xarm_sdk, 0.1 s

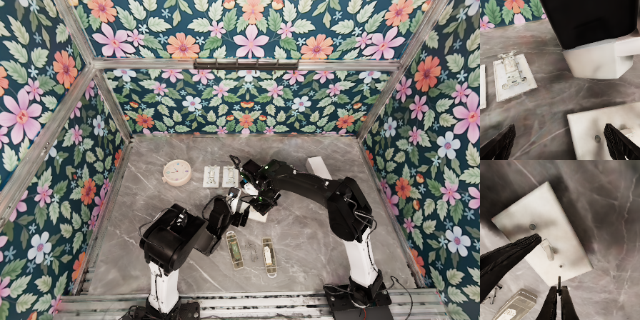R 307 -41 65, -1 -1 -100, 62 -78 0, 5. L 356 52 48, 76 -49 -42, -54 -84 0, 91. Camera -108 106 923, 61 -8 -79, -11 -99 2
right.set_servo_cartesian([307.4, -41.2, 64.9, 179.9, 0.7, 38.7])
right.set_gripper_position(44)
left.set_servo_cartesian([356.2, 52.5, 48.0, 179.5, -65.0, -32.3])
left.set_gripper_position(845)

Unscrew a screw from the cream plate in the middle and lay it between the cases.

right.set_servo_cartesian([277.8, -40.3, 90.5, 179.2, -6.1, 33.3])
right.set_gripper_position(0)
left.set_servo_cartesian([355.9, 52.1, 48.9, 179.5, -65.1, -32.3])
left.set_gripper_position(850)
